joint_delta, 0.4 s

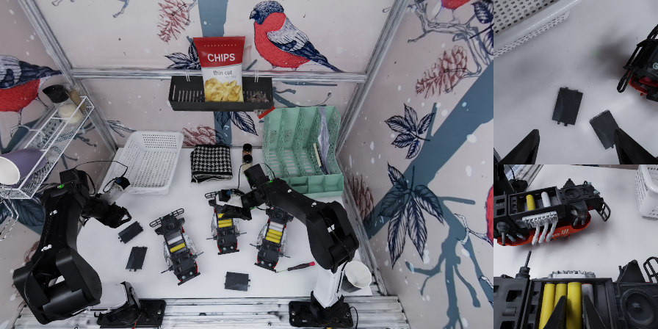R joints 31 107 76 -32 -47 -57, 292 20 129, -15 80 -59, 98 18 0, 14. L joints 28 80 69 -66 20 55, 272 379 159, 33 -21 -92, -49 -87 2, 70. Camera -117 -41 903, 64 -2 -77, 1 -100 3

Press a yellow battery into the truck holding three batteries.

R498502485519493502515 L500500500500500500501
